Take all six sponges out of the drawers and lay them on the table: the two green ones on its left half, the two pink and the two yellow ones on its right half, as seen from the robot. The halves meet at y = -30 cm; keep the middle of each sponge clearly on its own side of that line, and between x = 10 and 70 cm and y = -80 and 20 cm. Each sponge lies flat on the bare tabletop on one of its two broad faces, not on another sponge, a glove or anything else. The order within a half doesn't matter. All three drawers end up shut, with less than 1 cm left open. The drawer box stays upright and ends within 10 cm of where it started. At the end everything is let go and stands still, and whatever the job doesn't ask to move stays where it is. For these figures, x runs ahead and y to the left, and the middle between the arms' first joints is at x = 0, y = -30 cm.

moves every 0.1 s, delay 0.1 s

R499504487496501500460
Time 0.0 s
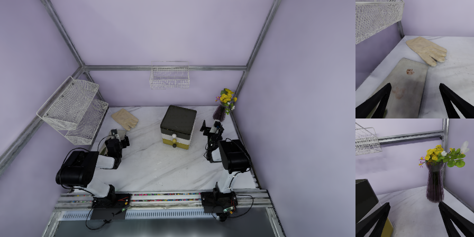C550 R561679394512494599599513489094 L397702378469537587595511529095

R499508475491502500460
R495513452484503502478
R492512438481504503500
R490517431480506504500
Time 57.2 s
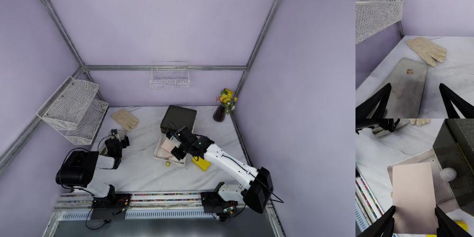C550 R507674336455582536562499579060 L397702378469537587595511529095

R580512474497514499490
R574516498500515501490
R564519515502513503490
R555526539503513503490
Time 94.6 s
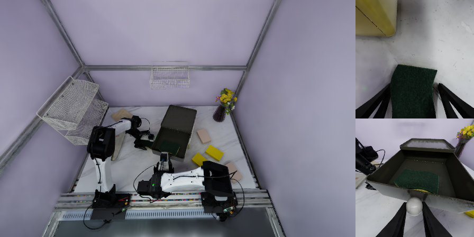C550 R486679329507535593600499493028 L449718371549586485474498403090

hold
hold
hold
hold
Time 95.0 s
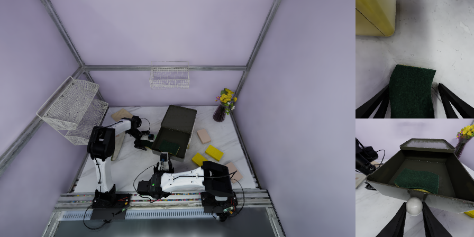C550 R486679329507535593600499493028 L449718371549586485474498403090

L497485496498501500500
L494471491496501500500
L492442490495499499496
L493417492496498497500
L501398494499494494500
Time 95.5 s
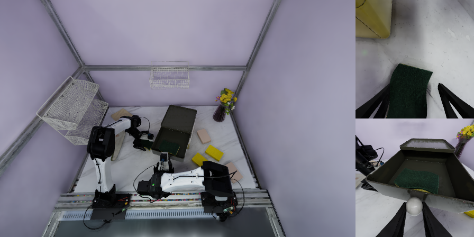C550 R486679329507535593600499493028 L448706369548585479475491404087

L509391492500489490500
L522398483498487489500
L532406477497486488500
L546420473498489491500
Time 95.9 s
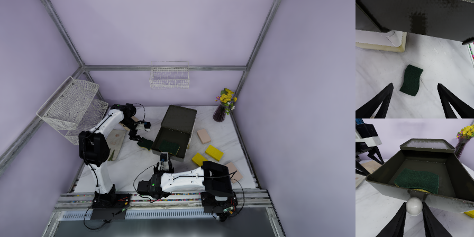C550 R486679329507535593600499493028 L451680368555582487484495401087

L557429469500492494500
L566447467503497499500
L570461468505501503500
L570477470505504506500
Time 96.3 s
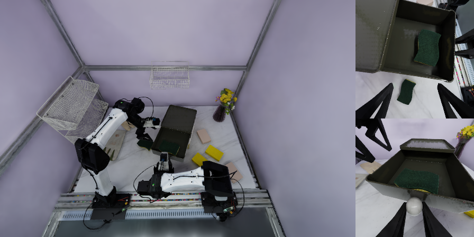C550 R486679329507535593600499493028 L476663354555582485480496402087

L570486475505505507500
L557494486504504504500
L546497493503503501500
L524496500
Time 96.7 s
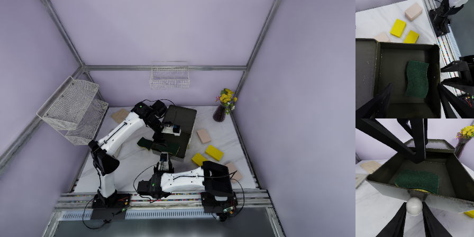C550 R486679329507535593600499493028 L496662345549585481470496405087

L510491507504498498500
L503491508504498497500
L502491508504498497500
L503492507504498497500
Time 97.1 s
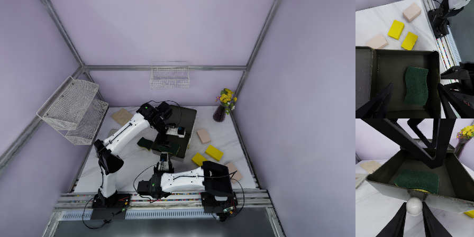C550 R486679329507535593600499493028 L497662345549585482471496404087

L502492507504498497500
L503492507504499497500
L502492506503499497500
L501493505503500498500
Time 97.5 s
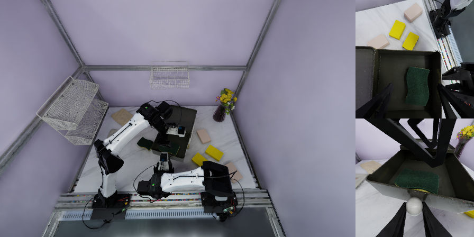C550 R486679329507535593600499493028 L497661346550585484472498404087

L500496503
L499498501
hold
hold
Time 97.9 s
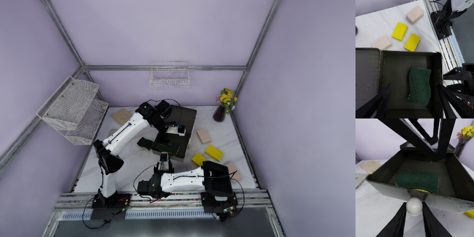C550 R486679329507535593600499493028 L497660347551585485472500404087

L501508502501505497500
L502518503502509495500
L502534499501515494500
L504542493500519494500
L506536490500517494500
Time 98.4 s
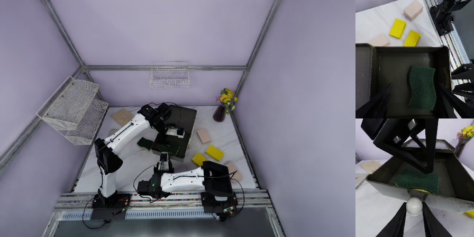C550 R486679329507535593600499493028 L496673347549585479462498407087

L507528490500512495500
L506522490498508497500
L504520488497505499500
L503513489497504499500
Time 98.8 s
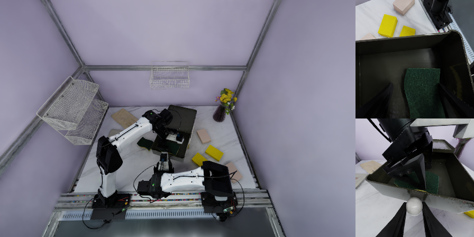C550 R486679329507535593600499493028 L497679347549584476457499410087

L502510490497503499500
L502505492498502499500
L502503492498502499500
L501502492498502499500
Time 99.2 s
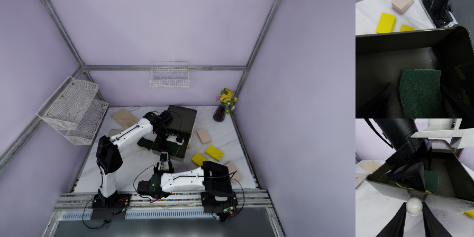C550 R486679329507535593600499493028 L497681347549584475457498410087

L501502491497502499500
L500502491498502500460
L500501493498502500460
L500501495499502500460
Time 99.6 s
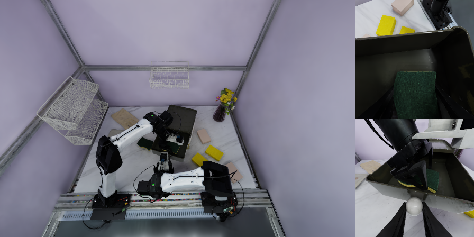C550 R486679329507535593600499493028 L498681345550583474456498410057

L498501497499501501460
L498501498499500501460
L498501498499500501460
L493488497497500502490
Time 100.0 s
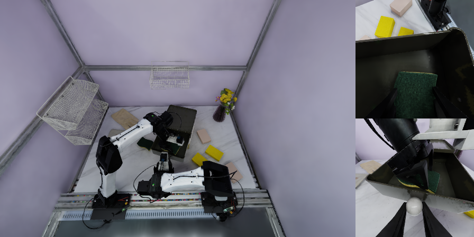C550 R486679329507535593600498493028 L498681345550583474455498411057

L487475497495501503490
L485454500496498500490
L488441504498496496490
L489450507501494494490
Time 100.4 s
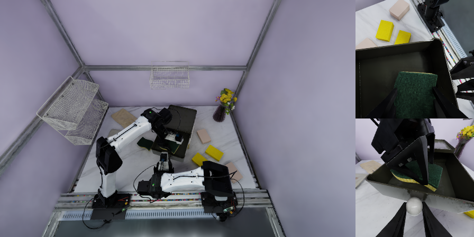C550 R486679329507535593600498493028 L495667345551582473456499410057

L492460506503494492490
L496476503502496494490
L499483503502497495490
L501489504501497497490
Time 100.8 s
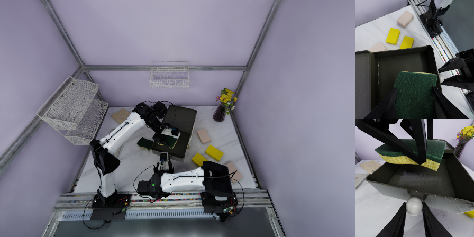C550 R486679329507535593600498493028 L493661345555580476457502410057

L501493506501497498490
L501493506501497498490
L501493506501497498490
L501493506501498498490
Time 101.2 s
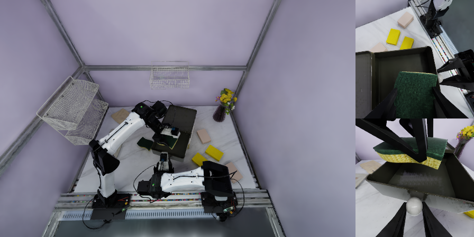C550 R486679329507535593600498493028 L493661345555580476458501409057

L501493505501498498490
L502495503
hold
hold
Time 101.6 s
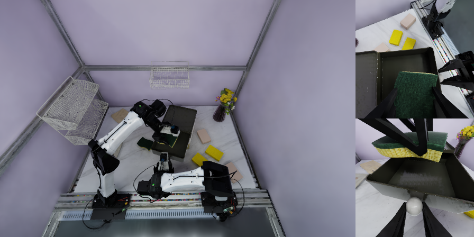C550 R486679329507535593600498493028 L493659346556579478460503408057

hold
L489501501501501498490
L477501503502501497490
L453499503502498493490
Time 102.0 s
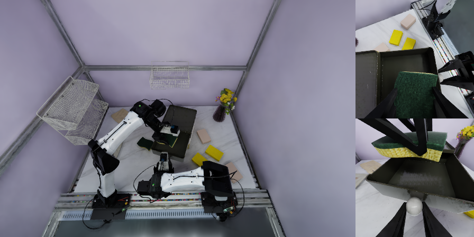C550 R486679329507535593600498493028 L488660347558579477462501408057

L436495503504497490490
R497496509503499501526 L425497498505495489490
R495492519506498501526 L423502495505495489490
R497488532509498503518 L429526493505496495490
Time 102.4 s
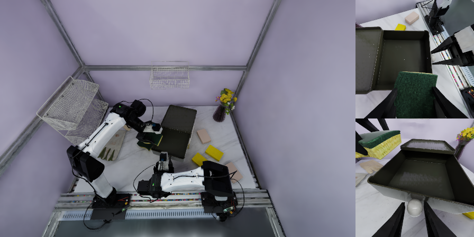C550 R485679331507533594600495494053 L466659348566574486473506404057

R500483541511498506500 L435546494505496501490
R501479543511498509500 L450567496504498507490
R497476541511497512500 L460576500505499510490
R494476539511496512500 L472583504506501512490
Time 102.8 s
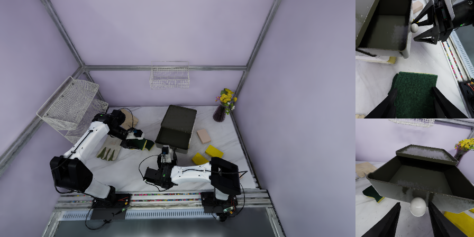C550 R491678345509525597599489494053 L446679345565576491482503402057

R495476539511496513500 L478586506506501512490
R497476543511495513500 L484585508506501511490
R498476546511494514500 L488586509505501509490
R498481541509493514500 L492573505503501507490
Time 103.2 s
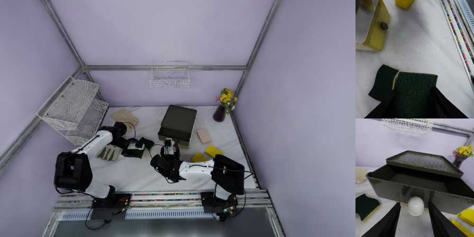C550 R496677359512518598599488490053 L442703344559580490482501402057

R497487535507493513500 L494559501501501505490
R496494527505494511500 L495540497500501504490
R498498522503495510500 L495532492497501503490
R495497514503495510500 L495523490497501503490
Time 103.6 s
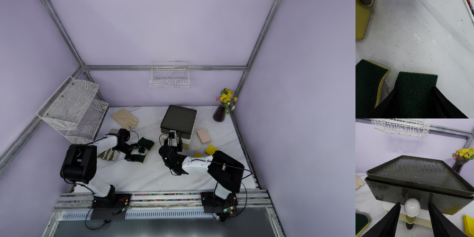C550 R499677367513516598599489488053 L442714344558581491482502402057

R492495507503494510500 L495517490497501503490
R491495505503494510500 L495512492497501503490
R491494505503494511500 L495511492497501503490
R491494504503494511500 L495511491496501503535
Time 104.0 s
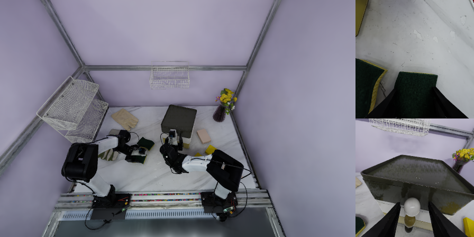C550 R499677368513516598599488489053 L442715344558581491482502402057

R491494505503494511500 L496510491497501503535
R492494504503495510500 L497507493498501502529
R492494504503495510500 L498503496
R493494503502496509500
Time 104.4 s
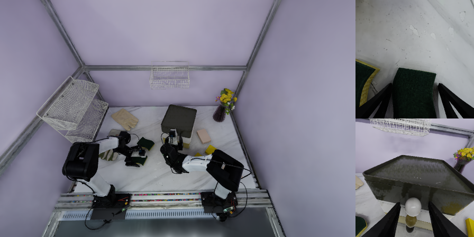C550 R498677369510516598599492491053 L441718341556582488482498402090

R494494502502497507500
R496494501502498506500
R498495500502499504500
R499496500501500503500
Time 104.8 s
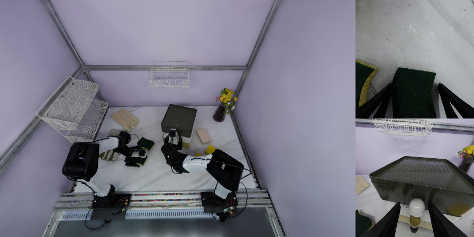C550 R497677369506516599600496494053 L441718341556582488481499402090

R500496500
R501497500
R501497500
R501497500
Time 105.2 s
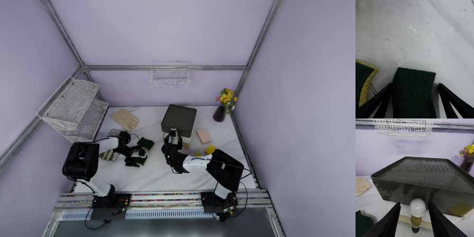C550 R497677369506516599600498494053 L441718341556582488481499402090

R501497500
R501497500
R501497500
R501497500
R501497500
R501497500
R501497500
R501497500
R501497500
R501498500
R501498500
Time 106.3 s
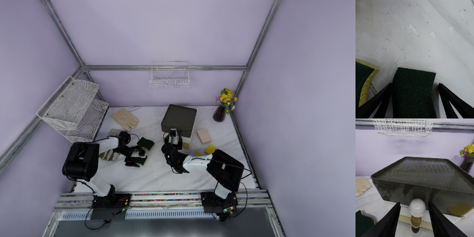C550 R497676369506516599600498494053 L441718341556582488481499402090

hold
hold
R503502491499505499540 L497487494497501500500
R506506482496509498540 L494474489494502501500
R506507471495512497522 L491453490495502500500
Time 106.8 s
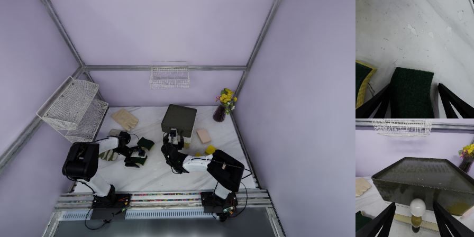C550 R498676368510516598600499490092 L440717339555582484481494402090

R505510463493512496500 L489436494497502500500
R502510461493510495500 L490439503503501500500
R504510464493509495500 L493450508505500500500
R508511468493508494500 L496472503503501500500
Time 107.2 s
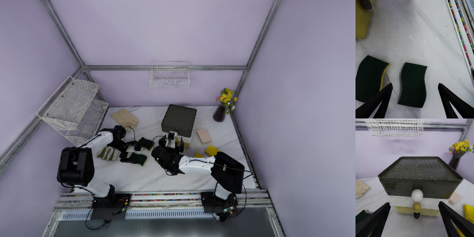C550 R495672359518520596598503481093 L437700342556582487482497402090

R508514470493508493500 L498485500
R507518471492507491500 L499491499
R507517471492507490500 L500492500
R503515477494504491500 L500493502503501500500
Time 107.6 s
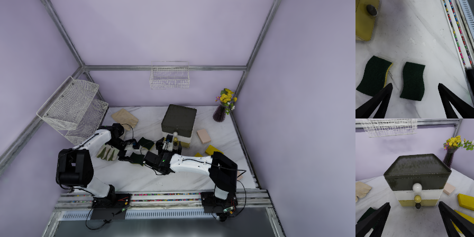C550 R492671353524526594596506474093 L436698342556582485481495402090

R497513483495502492500 L500493503504500500500
R500514488496500491500 L500494503503500500500
R501514491496499491500 L500497502
R503516492496499490500
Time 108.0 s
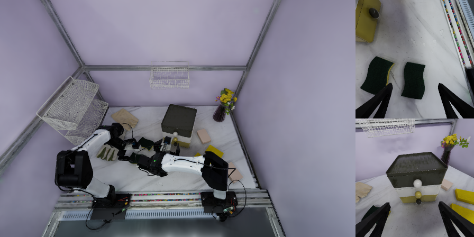C550 R491670350526527593595507471093 L436696342556582488481498402090

R502516493496499490500
R501516493496498491500
R500516493496498491500
R500514494496498492500
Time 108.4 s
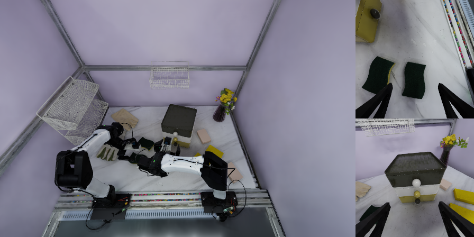C550 R491671349526527593596505471093 L436696342556582488481498402090

R502511496497499493500
R503508498498500495500
R503504499
R502502499
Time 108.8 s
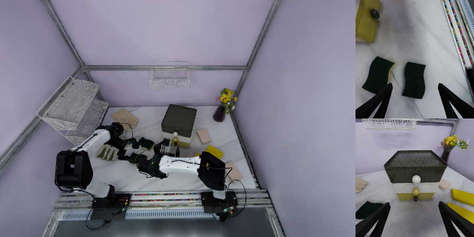C550 R492674348527528592596498472093 L436696342556582488481498402090

hold
hold
hold
hold
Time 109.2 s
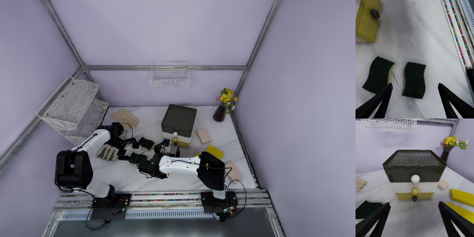C550 R492674348528528592596498472093 L436696343556582488481498402090

hold
hold
hold
hold
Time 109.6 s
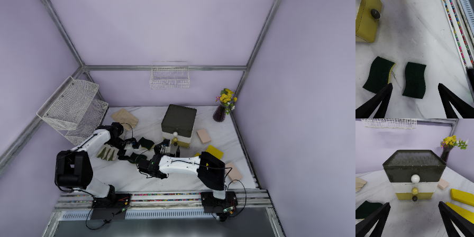C550 R492674348528528592596498472093 L436696343556582488481499402090

hold
hold
hold
hold
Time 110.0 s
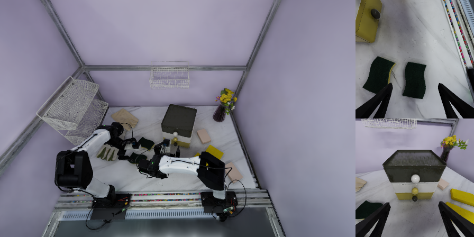C550 R492674348528528592596498472093 L436696343556582488481499402090

hold
hold
hold
hold
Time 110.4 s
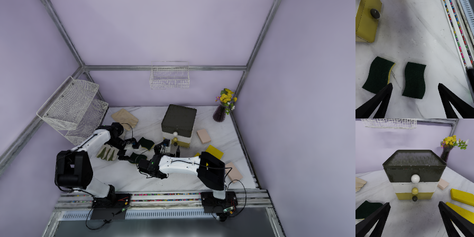C550 R492674348528528592596498472093 L436696343556582488481498402090

done
